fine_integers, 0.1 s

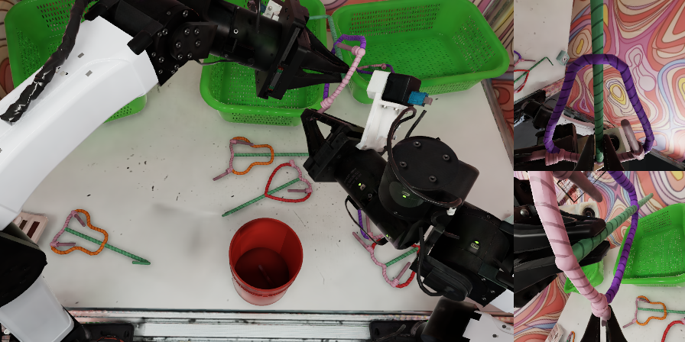R 266 -75 291, 86 48 -17, 29 -73 -62, 5. L 295 -98 351, -7 -94 -34, 27 -35 90, 7. Camera -16 15 690, 45 -3 -89, -1 -100 3
26558,-7466,29091,-19618,1651,-13819,501,29494,-9784,35134,19156,2135,-2537,659

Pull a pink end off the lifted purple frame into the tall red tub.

26535,-7263,28688,-19641,1710,-13874,176,29490,-9785,35136,19155,2133,-2540,372
